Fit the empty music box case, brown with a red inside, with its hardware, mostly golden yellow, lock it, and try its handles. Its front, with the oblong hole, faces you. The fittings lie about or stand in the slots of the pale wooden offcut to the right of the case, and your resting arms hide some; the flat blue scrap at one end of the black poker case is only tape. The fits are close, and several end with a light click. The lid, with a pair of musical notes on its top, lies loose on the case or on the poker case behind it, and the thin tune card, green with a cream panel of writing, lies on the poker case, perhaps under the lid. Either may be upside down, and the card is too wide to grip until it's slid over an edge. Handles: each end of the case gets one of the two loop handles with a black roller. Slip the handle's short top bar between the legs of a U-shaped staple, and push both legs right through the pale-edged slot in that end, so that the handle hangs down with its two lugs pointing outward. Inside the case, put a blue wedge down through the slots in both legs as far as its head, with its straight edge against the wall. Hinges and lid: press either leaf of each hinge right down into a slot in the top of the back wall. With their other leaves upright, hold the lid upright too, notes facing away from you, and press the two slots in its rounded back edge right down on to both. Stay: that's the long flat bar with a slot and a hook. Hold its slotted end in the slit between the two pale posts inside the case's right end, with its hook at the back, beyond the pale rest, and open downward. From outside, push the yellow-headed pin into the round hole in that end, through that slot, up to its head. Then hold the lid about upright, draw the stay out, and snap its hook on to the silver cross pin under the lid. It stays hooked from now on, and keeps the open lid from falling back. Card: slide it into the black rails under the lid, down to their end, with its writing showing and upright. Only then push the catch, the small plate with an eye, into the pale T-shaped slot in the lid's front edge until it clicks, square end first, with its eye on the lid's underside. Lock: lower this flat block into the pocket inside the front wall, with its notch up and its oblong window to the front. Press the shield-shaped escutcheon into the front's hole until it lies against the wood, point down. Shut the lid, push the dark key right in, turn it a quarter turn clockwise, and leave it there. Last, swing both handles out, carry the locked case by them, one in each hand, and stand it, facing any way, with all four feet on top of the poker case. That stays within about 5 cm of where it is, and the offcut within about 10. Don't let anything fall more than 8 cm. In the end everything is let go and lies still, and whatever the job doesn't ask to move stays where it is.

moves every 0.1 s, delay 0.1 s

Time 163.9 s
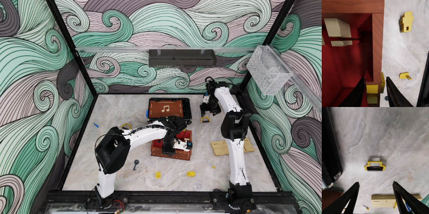C549 R578703403500600499599500510074 L514701338514599498486500401046

L500500500500500500474
L500499500500500499486
L500499500500500500490
L500500500500500500490
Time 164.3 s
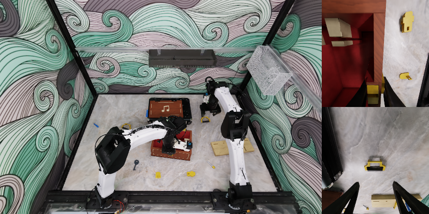C549 R578703403500600499599500510074 L514701339514599498486500401030

L500499500500500500490
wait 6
R500515500500500500505 L500500500500500500516
R500530500500500500505 L500500500500500500516
R500526501 L500500500500500500513
R499509507504500500500 L500488500
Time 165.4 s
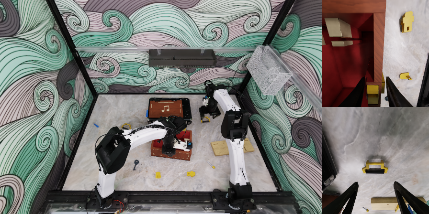C549 R579710400500600494599500510078 L514701339514599498486500401045

R499494513507500501500 L500476500
R499493509505500500500 L499465501500498499500
R499493506504500500500 L498460502500495499500
R500493504503500500500 L490466505499488501506
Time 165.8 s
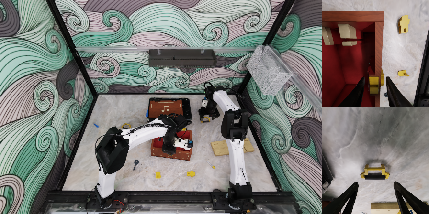C549 R578712401500600496599500510078 L515696339514599498486500401045

R499493504 L482471508499481502506
R499493502 L471477515499475502508
R500493502 L464479521500473502505
R499493502 L471480518502479501500
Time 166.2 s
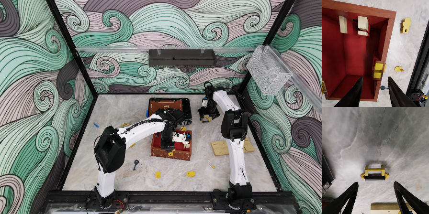C549 R578712402500600497599500510078 L510691342512599497502496400054

R499495501 L470482519502482502505
R500497501 L468485520502483502505
L465486522502483502500
L460486527503482502505
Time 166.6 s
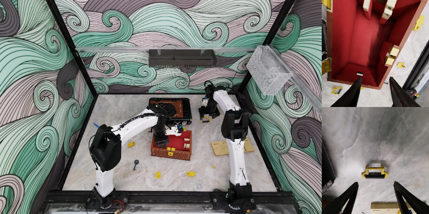C549 R578710402500600499599500510078 L501689348510599497521495402059

L460487527504483502505
L460488526504484502500
L460489526504484502505
L460490526503484502505
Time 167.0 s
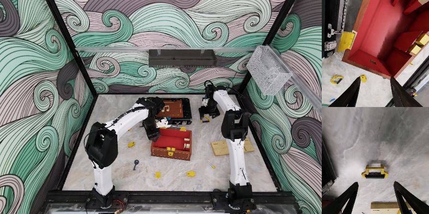C549 R578710403500600499599500510078 L489688357509600498537495407064

L460491526503485503500
L461492526503485503500
L462495527503485503500
L462500527501485503500
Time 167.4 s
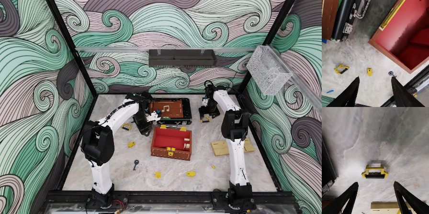C549 R578710403500600499599500510078 L477687365508600500552496414067

L461504528500485504507
L461507528500484504507
L461506527500484504500
L461507526500483504500
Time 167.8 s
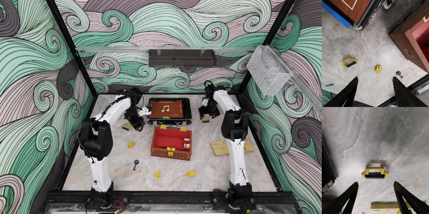C549 R578710403500600499599500510078 L465689373507600500564495424073

L462509527500483505500
L464510525500483505500
L468512522500482505500
L473512518500483504500
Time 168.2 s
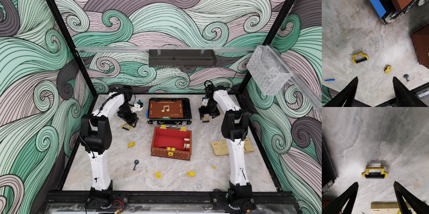C549 R578710403500600499599500510078 L454693381505600500576496435073

L477511517501484504500
L481509516501486504500
L485508514502487504500
L488508512502488504500
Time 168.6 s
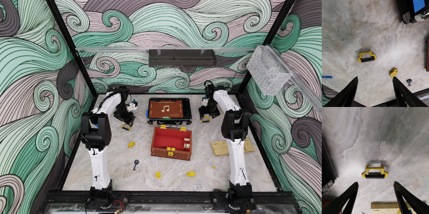C549 R578710403500600499599500510078 L448697384504600498584496446073

L490507509502489504500
L491508508501490504500
L491509507501490503500
L490510506500491503500
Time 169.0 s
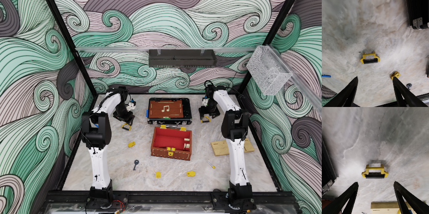C549 R578710402500600499599500510078 L446699386503600499588497453074

L490510506500490503500
L491508505500492503500
L493506504500494503500
L494503503501496503500
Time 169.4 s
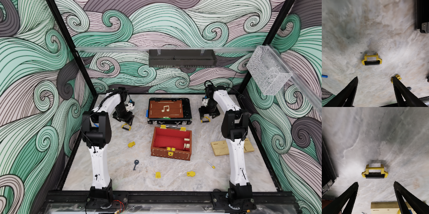C549 R578710402500600499599500510078 L445702387503600499591497459074

L494502503501497503500
L494502502501497503500
L494502502500497503500
L494502501500498503500
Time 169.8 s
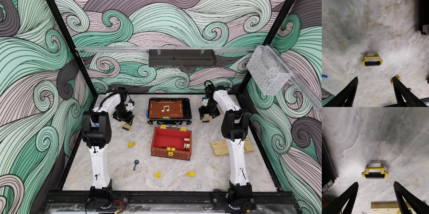C549 R578710402500600499599500510078 L445702388502600499592498461074

L496502500
L497501500
hold
hold
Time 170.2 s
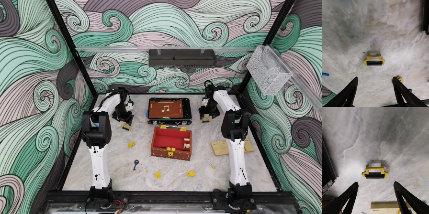C549 R578710402500600499599500510078 L444702388500600499592500462074

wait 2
R498506500
R497510500
R497513500
R497515500
R497516500500499500500
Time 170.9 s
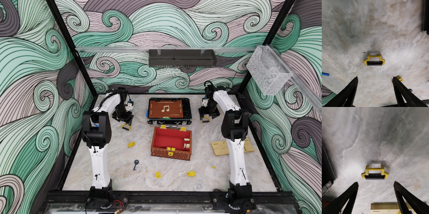C549 R578711402500600499599500510078 L444702388500600499593500462074

R497514501
R497514501
R497514501
R497514500
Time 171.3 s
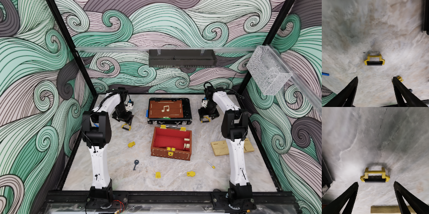C549 R578714403500600499599500511078 L444702388500600499593500462074

R498512500
R498509500
R498509500
R498509499
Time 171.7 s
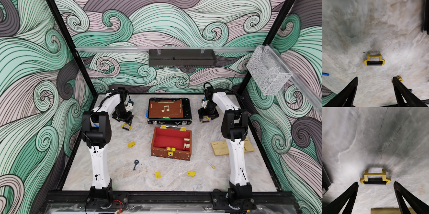C549 R578715403500600499599500511078 L444702388500600499593500462074

R498509499
R498507499
R498504500
R499504499
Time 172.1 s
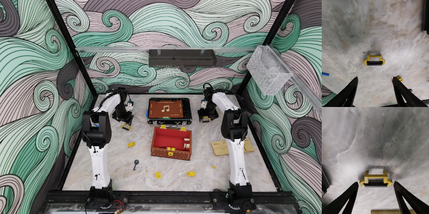C549 R578716403500600499599500511078 L444702388500600499593500462074

R500503499
R500503499
hold
hold
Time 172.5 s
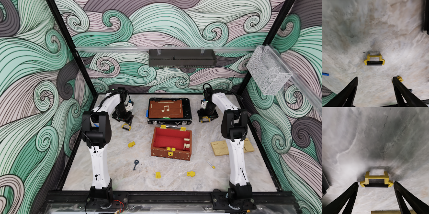C549 R577716403500600499599500511078 L444702388500600499593500462074

R500501500499500500460
R500501500499500500460
R500501500499500500460
R500501500499500500460
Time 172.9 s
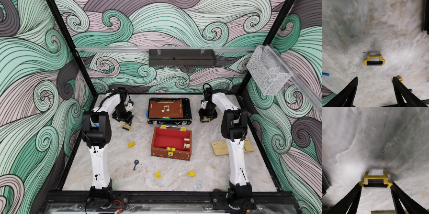C549 R578716403500600499599500511062 L444702388500600499593500462074

R500501500500500500460
R501496499
R500491499
R500486499
R500481499
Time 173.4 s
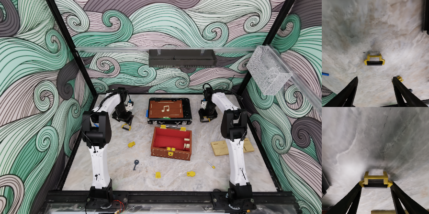C549 R578716403500600499599500511062 L444702388500600499593500462074

R500484500
R500489498
R501493497
R501495497
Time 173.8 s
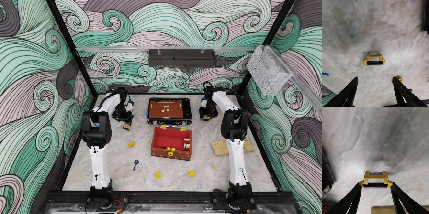C549 R577713403500600499599500511062 L444702388500600499593500462074

R500495498
R500495499
R500495499
R500495500
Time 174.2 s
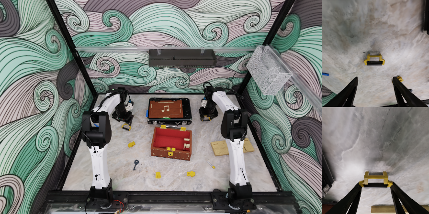C549 R578713402500600498599500511062 L444702388500600499593500462074

R500495501
R500495501
R500495502
R500496501
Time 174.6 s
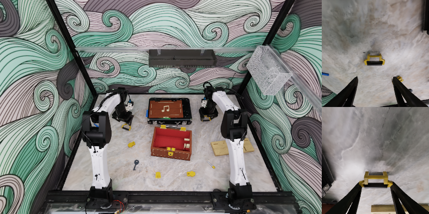C549 R578713402500600498599500511062 L444702388500600499593500462074

R500496501
R500497501
R500497501
R500497501
R500497501
R500497501
R500497501
R500497501
R500497501
R500497501
R500498501
hold
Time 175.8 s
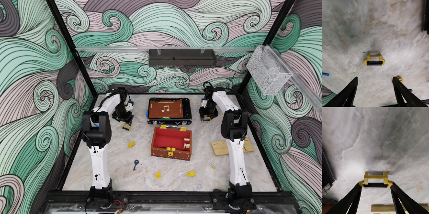C549 R578712402500600498599500511062 L444702388500600499593500462074

hold
hold
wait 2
R500497499500508500490
R499493497500516500490
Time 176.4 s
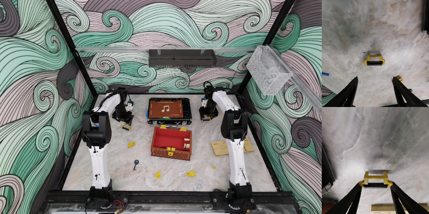C549 R578712402500600499599500511062 L444702388500600499593500462074

R497490495500523500490
R496489492499526500490
R493491488499528500490
R492495483498529500490
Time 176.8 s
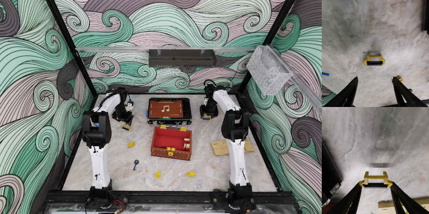C549 R577708402500600501600500491062 L444702388500600499593500462074

R490499479497529500490
R490500481498530500490
R489502483499530500490
R489502483500531500490
